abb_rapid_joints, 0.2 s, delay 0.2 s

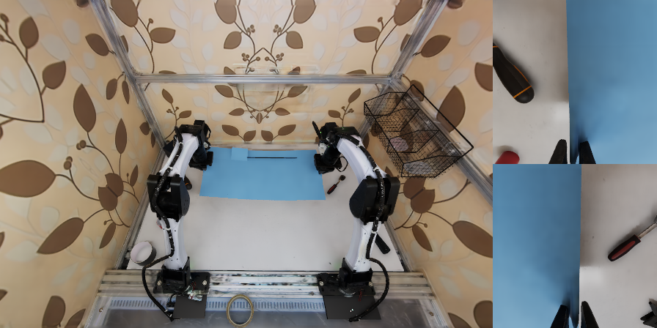R joints 5 119 115 -80 1 7, 414 -267 159, 11 -1 -99, -3 -100 0, 8. L joints -7 120 118 -80 -1 -5, 429 259 162, 13 2 -99, -3 -100 -2, 8. Camera -134 60 880, 63 1 -77, 1 -100 0
T_ROB_R: MoveAbsJ [5.1,118.6,115.1,-80.4,1.2,7.3], vmax, fine, tool0;
T_ROB_R: g_MoveTo 7.9;
T_ROB_L: MoveAbsJ [-7.0,120.4,118.4,-80.2,-1.2,-4.6], vmax, fine, tool0;
T_ROB_L: g_MoveTo 7.8;

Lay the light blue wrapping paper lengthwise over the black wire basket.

T_ROB_R: MoveAbsJ [4.4,125.9,119.3,-82.0,-0.6,6.3], vmax, fine, tool0;
T_ROB_R: g_MoveTo 0.0;
T_ROB_L: MoveAbsJ [-6.2,128.4,123.3,-82.5,0.9,-3.8], vmax, fine, tool0;
T_ROB_L: g_MoveTo 0.0;
